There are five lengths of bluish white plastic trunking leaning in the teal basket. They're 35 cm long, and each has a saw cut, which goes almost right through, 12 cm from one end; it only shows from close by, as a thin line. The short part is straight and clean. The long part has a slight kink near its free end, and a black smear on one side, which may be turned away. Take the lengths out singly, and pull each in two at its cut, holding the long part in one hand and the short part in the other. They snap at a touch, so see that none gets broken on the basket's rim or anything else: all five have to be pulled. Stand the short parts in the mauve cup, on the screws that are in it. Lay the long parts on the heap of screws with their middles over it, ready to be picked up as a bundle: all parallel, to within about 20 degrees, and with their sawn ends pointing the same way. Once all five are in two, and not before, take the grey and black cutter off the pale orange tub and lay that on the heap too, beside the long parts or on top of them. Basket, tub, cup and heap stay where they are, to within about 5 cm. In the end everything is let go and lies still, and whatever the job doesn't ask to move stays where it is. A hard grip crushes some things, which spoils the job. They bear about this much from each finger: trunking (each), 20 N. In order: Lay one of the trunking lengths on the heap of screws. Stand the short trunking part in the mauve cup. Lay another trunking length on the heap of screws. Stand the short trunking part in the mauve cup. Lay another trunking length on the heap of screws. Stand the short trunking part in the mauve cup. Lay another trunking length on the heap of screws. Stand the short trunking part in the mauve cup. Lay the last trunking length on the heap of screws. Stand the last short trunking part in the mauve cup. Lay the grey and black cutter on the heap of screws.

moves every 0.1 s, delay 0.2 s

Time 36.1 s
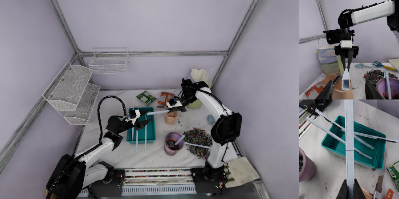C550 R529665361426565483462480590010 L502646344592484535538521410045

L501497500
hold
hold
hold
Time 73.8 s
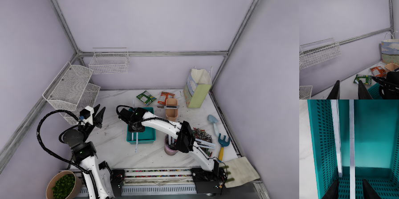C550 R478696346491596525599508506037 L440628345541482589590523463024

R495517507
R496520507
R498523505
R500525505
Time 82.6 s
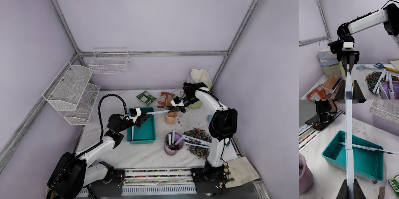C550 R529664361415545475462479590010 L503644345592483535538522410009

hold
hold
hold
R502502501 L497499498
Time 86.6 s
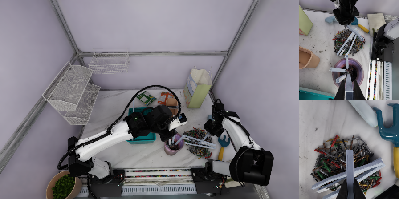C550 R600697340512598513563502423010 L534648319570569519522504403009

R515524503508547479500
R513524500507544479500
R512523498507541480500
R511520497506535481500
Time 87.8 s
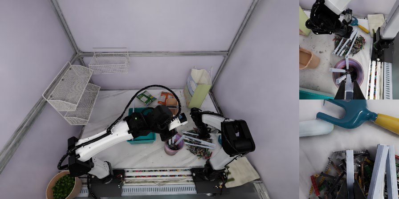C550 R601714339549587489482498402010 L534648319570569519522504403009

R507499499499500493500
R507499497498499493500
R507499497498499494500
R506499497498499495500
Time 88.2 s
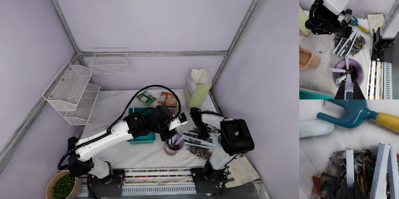C550 R601714340549586489480499402010 L534648319570569519522504403009

R505499497499500496500
R503500497
R501501497
R500501497
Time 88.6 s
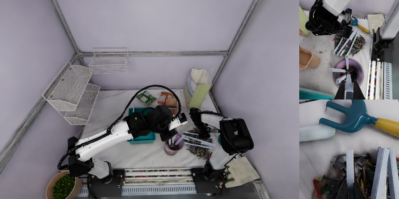C550 R603714340553584489481499402010 L534648319570569519522504403009

R500501497
R500502497
R500502498
hold
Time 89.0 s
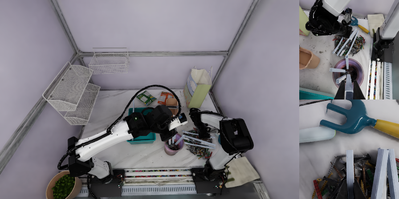C550 R603714340554583489480500402010 L534648319570569519522504403009

hold
hold
R499500500500500501511 L501511501501500498500
R499500500500500501511 L502523502502500496500
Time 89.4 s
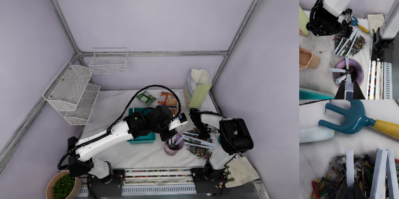C550 R603714339554583488480499402010 L534648319570569519522504403009

R499500500500500501507 L502541502502500495500
L501547502503500493500
R500493499 L500543501503500493500
R500486499 L499538501503500494500
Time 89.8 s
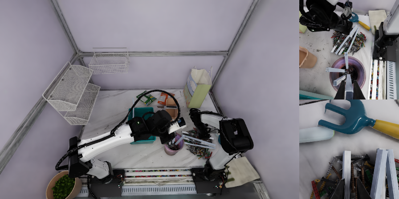C550 R603714339554583488480499402019 L535659319570569518522504403009

R500476499499500500500 L499529501503500495500
R501466502499499500500 L497526500502500496500
R505454521499495500500 L495521499501500498500
R510447535498491500500 L492520498500499500500
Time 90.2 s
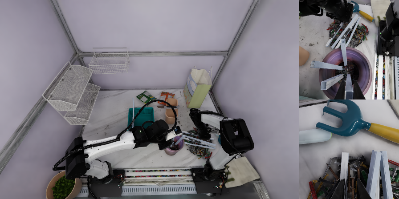C550 R603711338555583486481496402019 L534676318570569518522504402009

R513445549498489500500 L493511499
R516448552496489498500 L494505499
R512452551494487498500 L495502499
R508451550495486497500 L494503499
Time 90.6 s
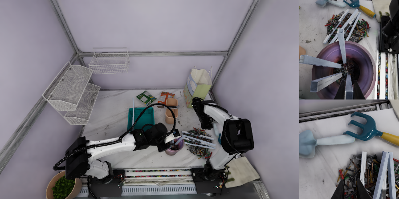C550 R604696352554584492487499401019 L533681318570569518522504402009

R488454546499480497500 L494503499
R470459543502476496500 L494503499
R452474529504475496500 L495502499
R441486521506476497500 L496502499
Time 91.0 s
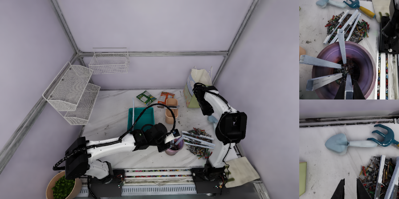C550 R604682370555584501501500400019 L533681318570569518522504402009

R453496509504482498500 L497502499
R466499505504488498500 L498502500
R485499504503494498500 L498502500
R495496505504498499500 L499502500
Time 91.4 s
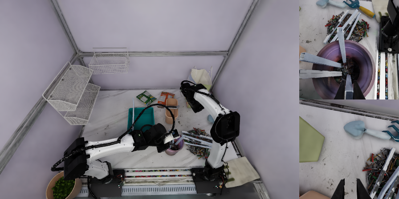C550 R585678375554583516527502404019 L532681317570569518522504402009

R500495506505499499500 L499502500
R500495506505499499500 L499502500
R501495506504499499500 L499502500
R500493506505499500500 L499502500
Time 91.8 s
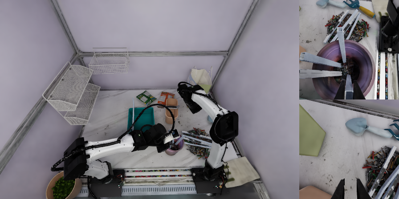C550 R583679374554582517530501404019 L532681317570568518522504402009

R500493505504499500500 L499502500
R500494504503500500500 L499502500
R500494502 L499502500
R500495501 L499502500
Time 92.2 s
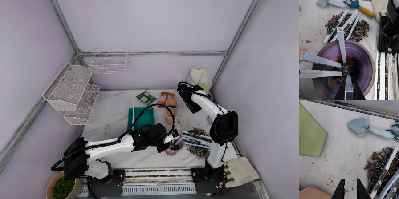C550 R583679375554582519530502405019 L532681317570568518522504402009

R499495501 L499502500
R499495501 L499502500
R499496501 L499502500
R499498500 L499502500
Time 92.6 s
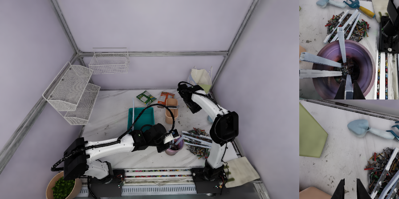C550 R583679376555581520530503405019 L532681317570568518522504402009

L499502500
L499502500
hold
L499502499
hold
L499502499
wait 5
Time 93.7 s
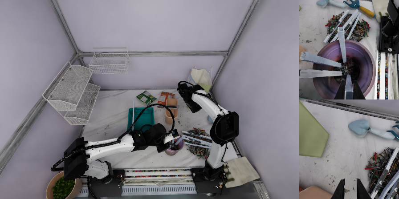C550 R583678376554581520530504405019 L532681318570568518522504403009

R500498500501500500500 L499501499500501501515
R500497500 L499501500500501501515
R497494505509495504500 L501499500501501500510
R494491510517490507500 L505493502502500497500
R488488518527481511500 L504486502502500497500
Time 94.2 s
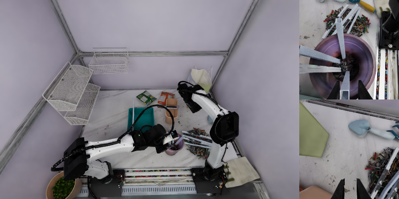C550 R583678376554581521530505405019 L530684317568571517522503402024

R481487529534474514500 L502482501501501497500
R475489526535471515500 L495471498501501499500
R472488521534470514500 L489460496500501500500
R464483502529472508500 L474446501502497495500
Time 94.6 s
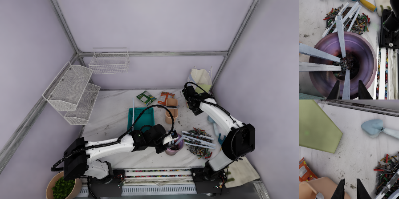C550 R581674375541578547543529415019 L529684317567572517522503403024

R457479487526473504500 L459442507503493491500
R449479474518477497500 L447446518504489486500
R448484465511482491500 L446451526504487483500
R446486468508486488500 L445463529503486483500
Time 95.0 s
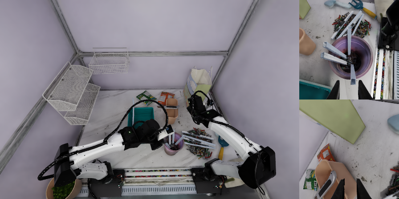C550 R572671370519564574560552439019 L521669319570568524528504404024

R447490469506488486500 L446470528503488484500
R440494477504488487500 L446472523505490485500
R431495486503487488500 L446470518507491486500
R424506495500486488500 L448470512509494488500
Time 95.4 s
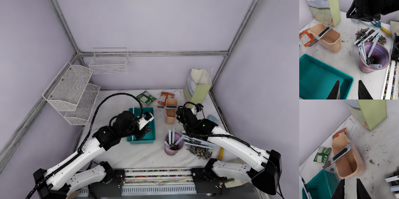C550 R551665357506556583578549461019 L499656332573553544550503414024

R422515498498486488500 L451471508510495490500
R423524504496486487500 L455475504510497492500
R424528506495486487500 L459477500511499494500
R427533510493486486500 L462477498512500495500
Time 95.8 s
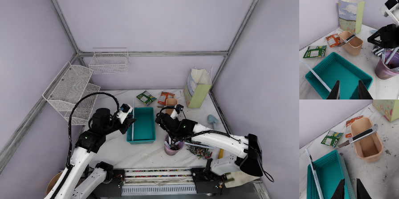C550 R525667353498557582589538475019 L477647341567539563567504426024

R427537511492485485500 L464475496513501496500
R428541510490484484500 L464474496514501497500
R429545509489484483500 L464470495516501498500
R434547508488484482500 L460464497518499499500
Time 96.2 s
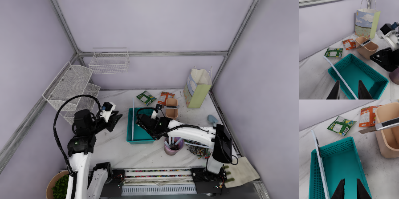C550 R502675356497561579596524485019 L459641343559530575577507437024

R438548507488485482500 L456461500519497500500
R451546509490487486500 L458462503520493502500
R460544511492490489500 L461461505520489505500
R476539513494494494500 L480473502515491505500
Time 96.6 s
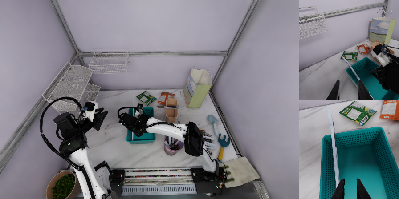C550 R479685361496567574599510496019 L440635345547518586586513451024

R484534517497497498500 L494487500510493504500
R494527513497498499500 L501493499506497502500
R495521511 L500494500504498502500
R495519509 L500492501503499502500
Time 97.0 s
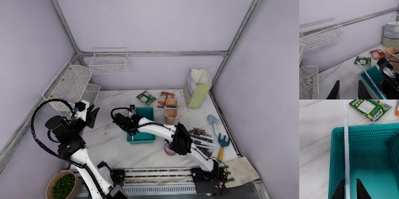C550 R471692363495570571600505502019 L432630346537509593590521462024

R495519507 L500494501
R495519506 L501495501
R496517506 L502495500
R498512504 L502495500
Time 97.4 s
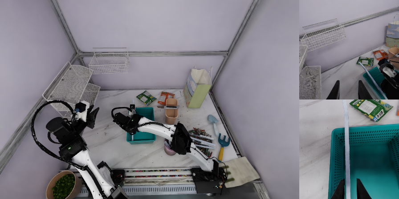C550 R471693365495570571600505502019 L431629346534508594591523465024

R498506501 L501496500
L501497500
L501497500
L501498500
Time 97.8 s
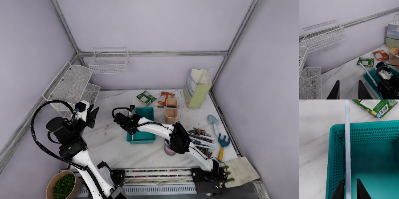C550 R470697366494572570600505503019 L432629346534507594591523465024

hold
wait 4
R499501503501500500507
R497502506502499500507
R495506510501499500505
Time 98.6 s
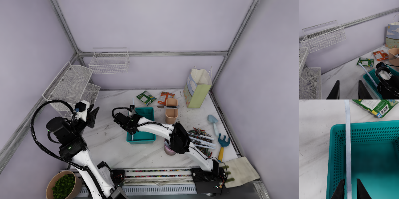C550 R470697366494572570600505503021 L432628346535507593590524465024

R495510513
R496513516
R499513516
R498512516
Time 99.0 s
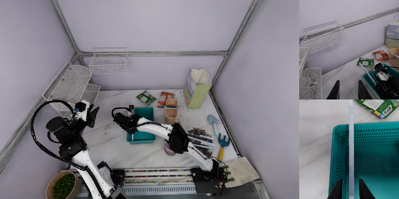C550 R469699368494571570600505504026 L432628346535507594590524465024

R497510515
R496511515
R496511515
R497510513
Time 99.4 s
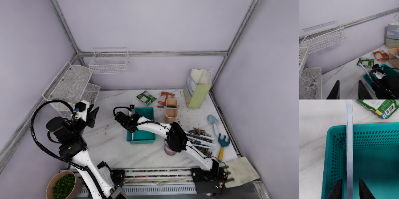C550 R469703372495571570600504503026 L432628346535507594590524465024

R498508511
R498505507
R497504504
R498504502
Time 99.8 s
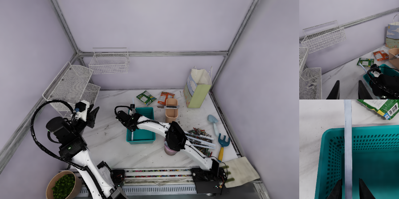C550 R469706376495571570600505503026 L432628346535507594590524465024

R498505502
R498505502
R498505502
R499504501
R499503500
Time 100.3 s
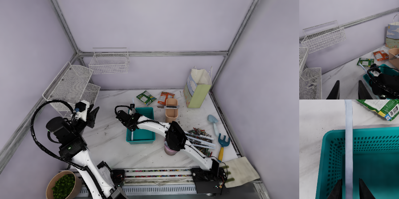C550 R469706376494571570600505503026 L432628346535507594590524465024

hold
hold
hold
hold
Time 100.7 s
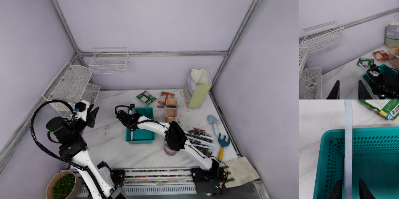C550 R468707376493571570600506504026 L432628346535507594590524465024

hold
R500502499500501499482 L500500500500500499521
R499502498499501498482 L500500500500500499521
R498499499500501499490 L500500500500500499511
R499494500
